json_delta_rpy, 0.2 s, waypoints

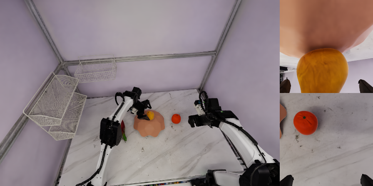R 314 -305 175, 48 4 -88, 9 -100 0, 92. L 437 -20 121, -10 -65 -76, 95 -28 12, 91. Camera -79 64 869, 70 -3 -72, -8 -100 -3

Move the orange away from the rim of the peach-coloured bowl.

{"right": {"position": {"x": 0.0, "y": 0.2, "z": 0.0}, "rotation": {"roll": -0.1, "pitch": 0.0, "yaw": 0.0}, "grip": 1.00}, "left": {"position": {"x": -11.8, "y": 34.5, "z": 35.7}, "rotation": {"roll": 2.1, "pitch": 0.5, "yaw": 2.6}, "grip": 1.00}}
